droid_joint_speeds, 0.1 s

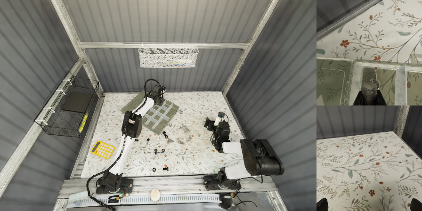R joints -2 84 16 52 11 4, 368 -343 118, 93 -20 -29, -22 -98 -1, 94. L joints -24 152 137 -34 -1 10, 604 30 62, 60 -25 -76, -52 -84 -13, 15. Camera -118 68 880, 63 -2 -77, -3 -100 0

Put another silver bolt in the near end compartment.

[0.00, 0.00, 0.00, 0.00, 0.00, 0.00, 0.00, 0.00, -0.07, -0.08, 0.01, 0.00, 0.00, 1.00]
